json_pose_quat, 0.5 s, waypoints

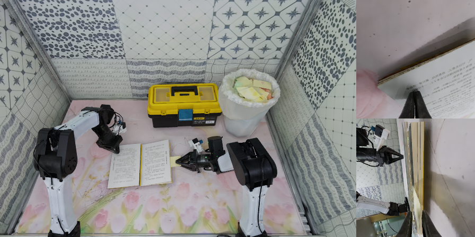R 325 -70 37, 8 96 -28, -4 -28 -96, 13. L 389 223 26, -12 -20 -97, -34 -91 23, 0. Camera -111 -64 884, 63 0 -78, 0 -100 0
{"right": {"position": [0.325, -0.070, 0.037], "rotation": [0.601, -0.798, 0.038, -0.021], "gripper": 0.013}, "left": {"position": [0.389, 0.223, 0.026], "rotation": [0.109, 0.977, -0.177, -0.040], "gripper": 0.000}}

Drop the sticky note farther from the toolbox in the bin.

{"right": {"position": [0.332, -0.069, 0.038], "rotation": [0.598, -0.799, 0.048, -0.029], "gripper": 0.000}, "left": {"position": [0.385, 0.219, 0.013], "rotation": [0.109, 0.976, -0.180, -0.053]}}
